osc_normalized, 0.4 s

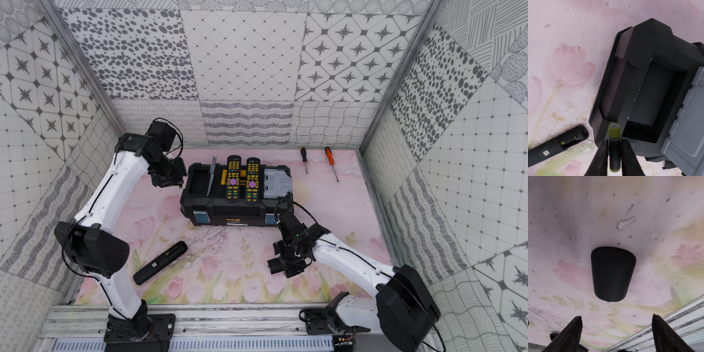R 167 -139 69, 2 29 -96, -93 -35 -13, 62. L 395 203 232, 25 -10 -96, 28 -94 17, 9. Camera -86 -51 896, 60 -4 -80, -3 -100 2

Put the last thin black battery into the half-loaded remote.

[0.001, 0.002, -0.004, -0.001, -0.183, 0.679, -0.38, -0.138, 0.243, -0.112, 0.018, 0.020, 0.312, 1.00]
